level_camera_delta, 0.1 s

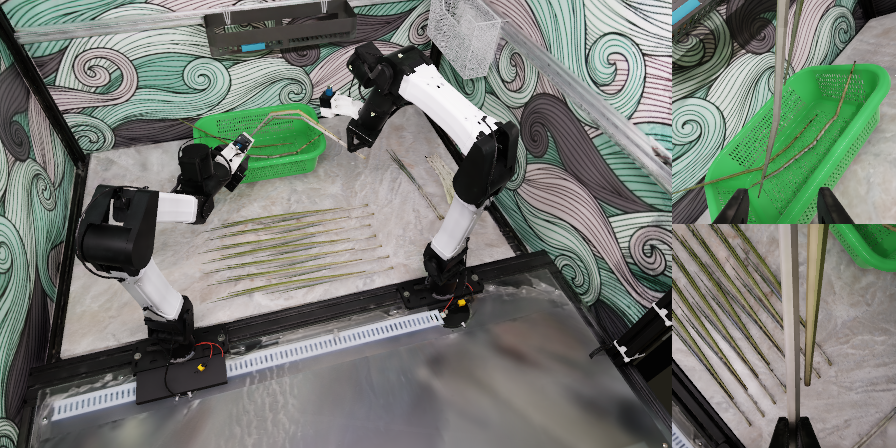R 39 656 804, -37 92 15, 39 1 92, 6. L -241 729 865, 30 19 94, 75 56 -35, 41. Camera 929, 0 75 66, 100 0 0

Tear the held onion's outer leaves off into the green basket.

R498501503500500500498 L505491505502500498501
